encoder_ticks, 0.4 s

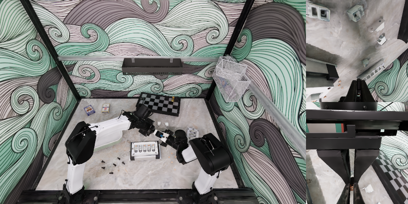R joints 20 99 20 65 -27 -37, 332 -97 109, 65 73 -21, 72 -49 50, 6. L joints -43 118 91 -31 13 -98, 348 -77 106, 23 -52 -82, 71 -49 51, 7. Camera -123 -65 854, 69 -1 -72, 0 -100 1
2279,3175,2276,2786,1736,1630,6,1563,3387,3082,1695,2192,932,7

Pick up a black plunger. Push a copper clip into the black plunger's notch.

2268,3140,2261,2764,1728,1625,0,1559,3387,3084,1700,2188,930,0
